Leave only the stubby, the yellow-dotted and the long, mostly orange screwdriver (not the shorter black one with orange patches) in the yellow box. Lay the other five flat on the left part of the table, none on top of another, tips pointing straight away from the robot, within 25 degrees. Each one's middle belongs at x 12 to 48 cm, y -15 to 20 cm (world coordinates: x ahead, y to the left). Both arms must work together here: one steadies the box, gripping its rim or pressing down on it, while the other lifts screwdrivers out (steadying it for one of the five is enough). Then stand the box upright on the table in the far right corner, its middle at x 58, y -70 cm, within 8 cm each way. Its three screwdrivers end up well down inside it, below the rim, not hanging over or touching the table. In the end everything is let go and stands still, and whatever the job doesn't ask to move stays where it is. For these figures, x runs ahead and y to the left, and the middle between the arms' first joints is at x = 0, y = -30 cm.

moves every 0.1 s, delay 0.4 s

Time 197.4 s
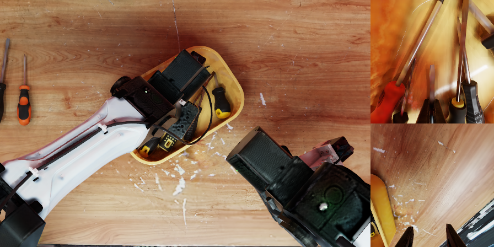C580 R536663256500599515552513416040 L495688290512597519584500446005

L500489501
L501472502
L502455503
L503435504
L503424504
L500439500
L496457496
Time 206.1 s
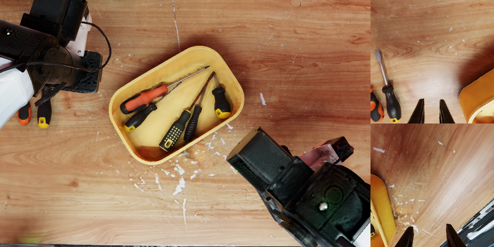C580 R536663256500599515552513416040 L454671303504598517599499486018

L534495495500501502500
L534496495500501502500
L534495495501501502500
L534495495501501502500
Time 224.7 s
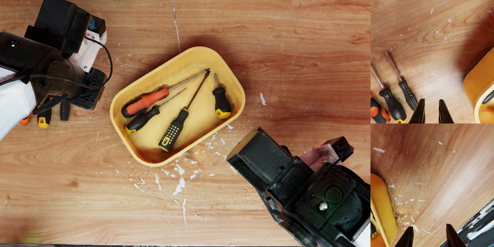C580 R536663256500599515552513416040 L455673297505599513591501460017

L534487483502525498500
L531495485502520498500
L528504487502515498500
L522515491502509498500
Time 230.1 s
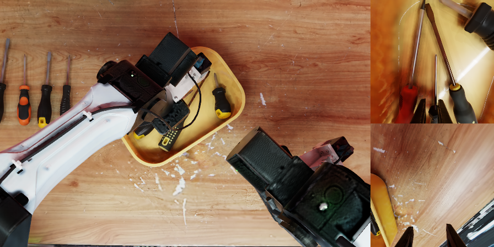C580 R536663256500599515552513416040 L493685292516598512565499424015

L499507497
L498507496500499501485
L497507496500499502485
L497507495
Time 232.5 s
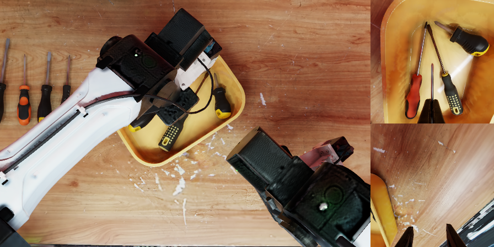C580 R536663256500599515552513416040 L495670293513599511565500424002

L499504500
L500504500
L500504500
L500504500
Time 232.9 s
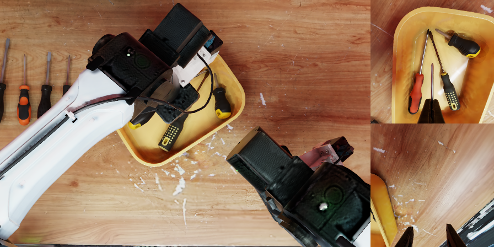C580 R536663256500599515552513416040 L495665294515598514566500425002

L500503500
L500503500
L500503500
L500503500
L500503500
L489504503499494500498
L477504507500488500498
L467504509500484500498
L460501511500480500498
L461493513502479499498
L463489514504479498498
R491501506 L463491513504479499498
R483501512500499500500 L461494512504479500498
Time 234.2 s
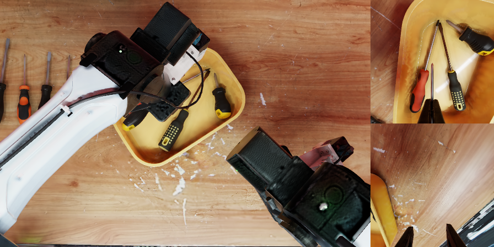C580 R536663256500599515552513416040 L489669295512599512572499431002

R475501518 L460495513504480501498
R470500521 L460495512504480501498
R468499521502499502500 L460495513504481501498
R468499520502499502500 L460496512504481501498
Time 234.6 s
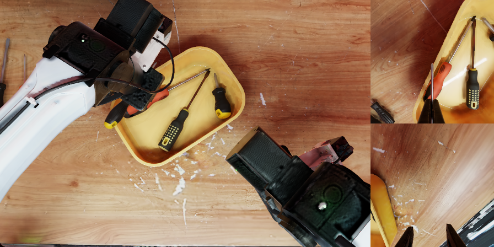C580 R536664256500599515553512416040 L478668299511598514585498447002

R469499520 L460500511503480501498
R469500520 L461504511503478501498
R470500520501499501500 L466511509503477501498
R469501520 L471517508504476501498
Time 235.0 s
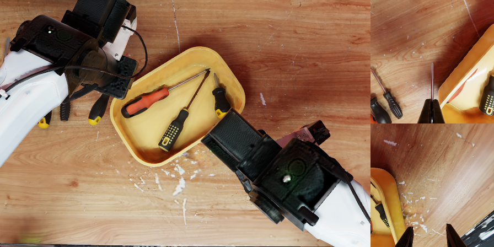C580 R528665263501599514553512416040 L467669303508598516593498464002

R471501518 L479524506504480501498
R474501516 L485526506504485501498
R480501511 L489521507504490502498
R488500506 L491520507503493502498
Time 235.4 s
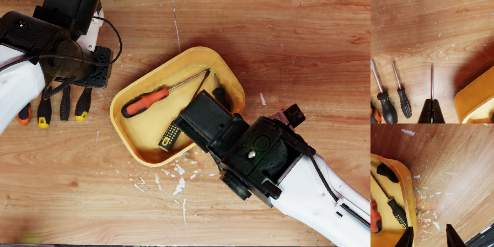C580 R519665269500599515554512417040 L456672305504598517599499484002

R494500501 L492521505502495502498
R497500500 L492521502501496502498
R497500500 L492520501501497503498
R497500500 L492516501501497503498
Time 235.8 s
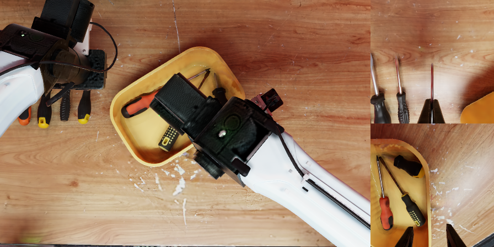C580 R511666274499599516554514417040 L453678306502598519600498496002

R497500500 L492515501501497503498
R498501499 L493515500500498502498
L493516500500498503498
L492516499500498503498
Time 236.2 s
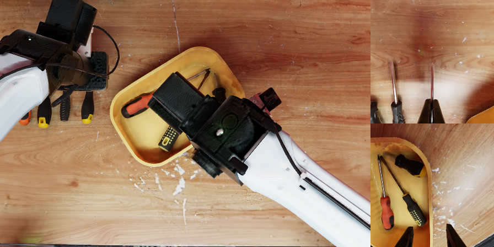C580 R511666275498599516554514417040 L453683307502598520600498498002

L492512498500498503498
L492509498500498503498
L492507499500498502514
L492507499500498503514
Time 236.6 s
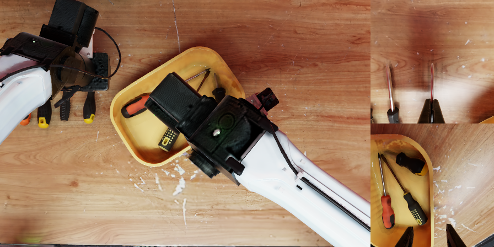C580 R510666274498599516554514417040 L453686307502598520600498498002

L492507498500498503511
L492507497499498503500
L493506497499498502500
L495504499
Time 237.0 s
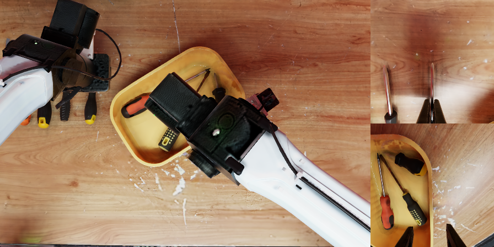C580 R510666274499599516554514417040 L453687307502598521600498498010

L497502499
hold
hold
hold
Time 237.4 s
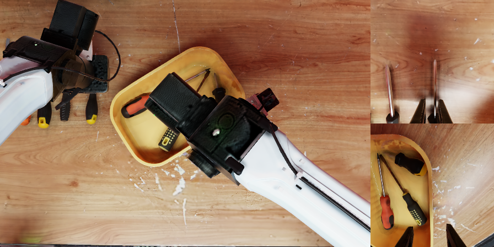C580 R510666274499599516554514417040 L452688307501598520600500499015

hold
R500507503500500500495 L500485501
R500515507500499500495 L500470501
R500517507 L500466502
R502521507 L499455500502500500507
R502521507 L496448494502500499507
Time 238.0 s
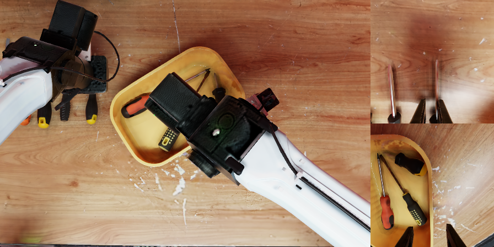C580 R510666274499599516554514417039 L451688307500598520600500500015

R503519508 L495449492
R502518508501500501493 L492453488503500499510
R502517507501500501493 L490461482502501499510
R502518506500499501493 L488466475501501500515
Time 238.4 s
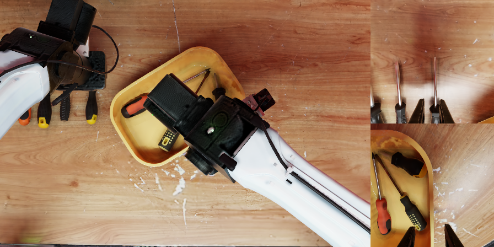C580 R510670275500599515555513417036 L451683306499598518600501500020

R502519507 L486469471500501500510
R502516506500499500494 L486471469500502500515
R502512504 L486472470500502500510
R502508502500499500490 L486473470500502500514
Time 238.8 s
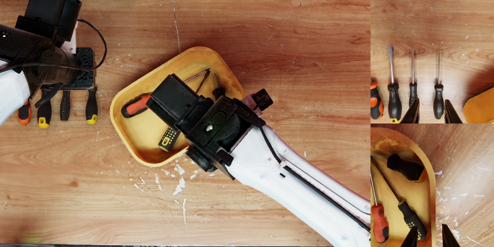C580 R510674276499599515555513417029 L449671304499598520600500502034

R503506502500500500491 L487473471500502500509
R503505501500500500481 L492480478499503500505
R503505502500500500485 L496487485499503500500
R503505502500500500495 L499493491499503499500
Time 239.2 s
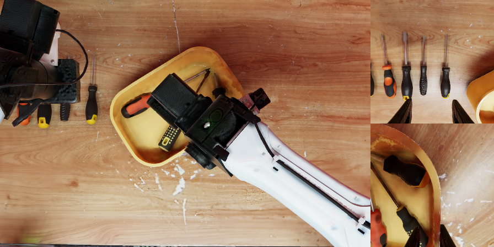C580 R509678277499599515555513417021 L444664296499598521600501502052

R503505502500500500495 L500494494
R503505501500500500495 L500494495
R508500505 L501494495
R514495509501500501495 L502494496
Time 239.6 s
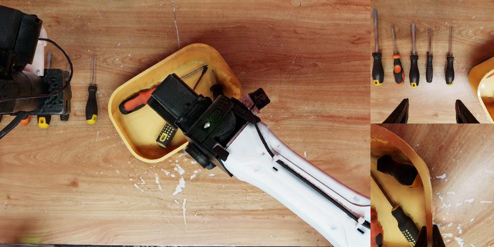C580 R509678277499599515555513417005 L441659291499598521600501502059

R523491514501501501495 L502495497
R531488518501503500495 L501497498
R534487519501505500495
R534487519501505501495
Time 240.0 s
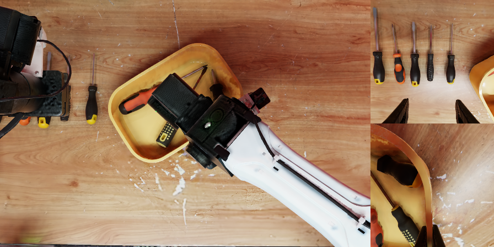C580 R510678278499599516555514418005 L441659290499598520600501501059

R532487518501505502495
R531487518502505502495
R530487519502505502495
R530487518502505502495
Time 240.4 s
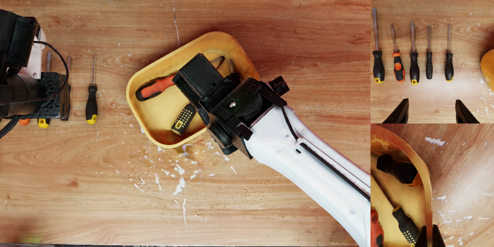C580 R519678284500599516551513415005 L441658290500598521600500500059

R530487519502505502495
R529487520502505502495
R528487520502505503495
R526487521503504503495
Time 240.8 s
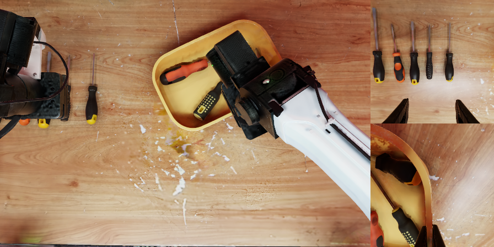C580 R530678290502599515545512411005 L441658290500598520600500500059

R525487523503504503495
R524487525503504503495
R523487527504505504495
R523487529504505504495
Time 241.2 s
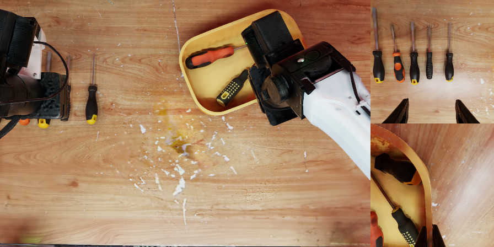C580 R542678296504599514537511408005 L441658290500598520600500500059

R523487529504505503495
R523486530504504503495
R523487529504504503495
R524487529504505503495
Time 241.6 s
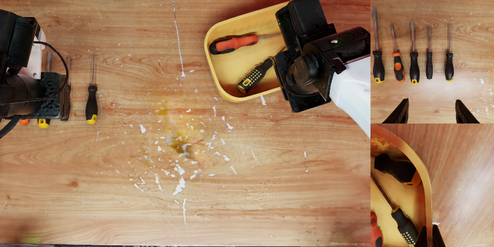C580 R552678301506599513531510405005 L441658290500598520600500500059

R524487529504505503495
R524487529504505503495
R525486529505505503495
R525486528504505503495
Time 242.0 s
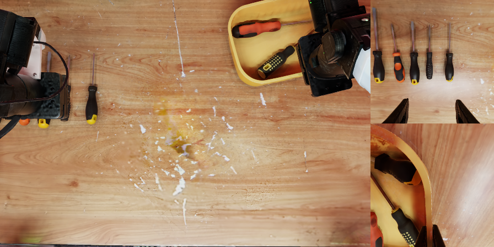C580 R562678308507599512524510403005 L441658290500598520600500500059

R526487529504505503495
R525487530504505503495
R525487529505505503495
R525487528504505503495
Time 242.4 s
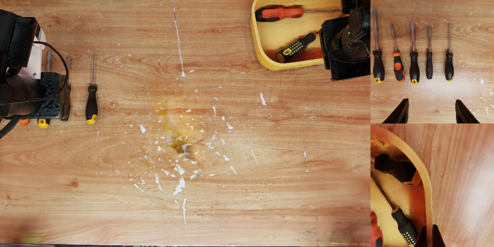C580 R572678315508599512516510402005 L441658290500598520600500500059

R525487527504505503495
R526487528504505503495
R525490526504504503495
R522492523504504503495
